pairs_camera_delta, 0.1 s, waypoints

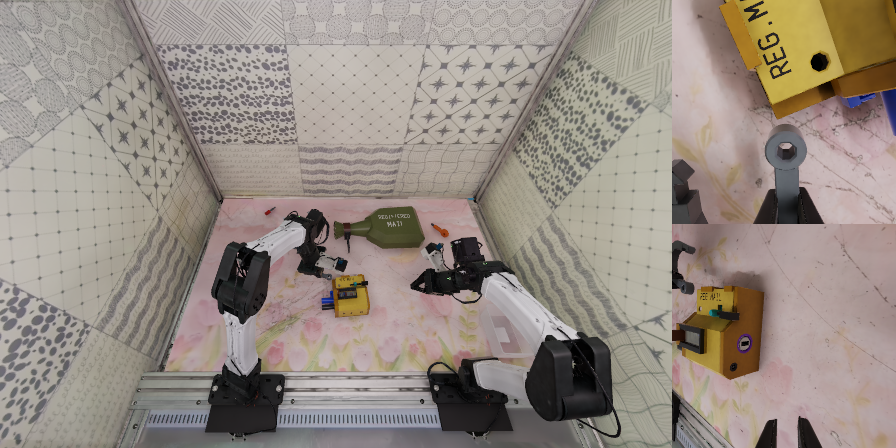R 244 188 824, -60 30 74, 80 24 55, 14. L -58 167 922, 22 67 71, -31 74 -60, 12. Camera 882, 0 -63 -77

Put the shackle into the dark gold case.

R: position x=+0 y=+0 z=+0 rotation rx=+0.6 ry=-0.2 rz=-0.4 grip=-1 | L: position x=+5 y=+11 z=-2 rotation rx=-0.1 ry=+1.3 rz=+0.7 grip=-12
